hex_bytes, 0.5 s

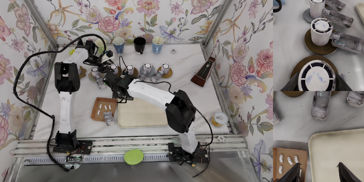R -71 766 421, -7 92 38, 99 10 -6, 65. L -156 820 654, 81 58 2, 7 -6 -100, 53. Camera 878, 0 87 50, 100 0 0

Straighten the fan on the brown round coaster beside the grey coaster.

58D6F772B8F574D6A05088008008008008008008B7
